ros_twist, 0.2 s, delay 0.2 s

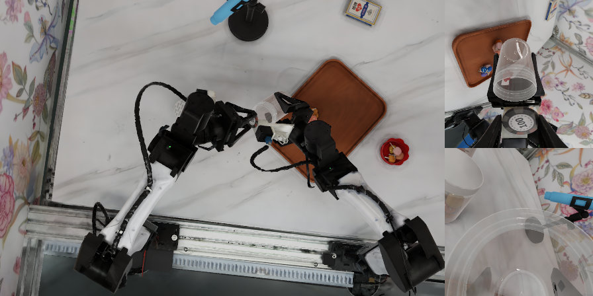R 359 -1 145, 64 65 -41, 67 -21 71, 63. L 306 63 225, 35 -77 -53, 66 -20 73, 39. Camera 131 116 1333, 9 0 -100, 11 -99 1

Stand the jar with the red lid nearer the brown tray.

right_twist: {linear: {x: 0.002, y: -0.004, z: -0.004}, angular: {x: 0.00, y: 0.00, z: -0.02}}
right_gripper: {position: 0.022}
left_twist: {linear: {x: 0.033, y: -0.036, z: -0.043}, angular: {x: 0.00, y: -0.01, z: 0.00}}
left_gripper: {position: 0.031}
